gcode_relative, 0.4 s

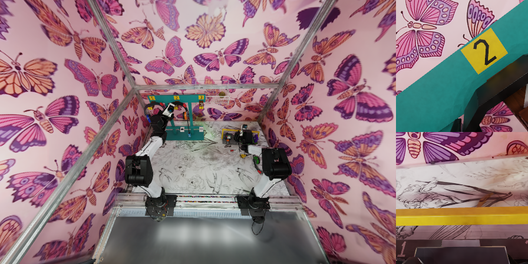R 494 -298 98, 87 -5 -49, -9 -99 -6, 64. L 522 258 388, 95 -19 24, -1 -81 -59, 8. Camera -107 35 872, 63 3 -78, 2 -100 -2

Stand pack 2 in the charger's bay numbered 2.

T1 G91 G1 X0.0 Y0.0 Z0.0 A0.0 B0.0 C0.0 S49.8
T2 G91 G1 X0.4 Y0.1 Z-0.7 A-0.1 B-0.2 C0.0 S25.6
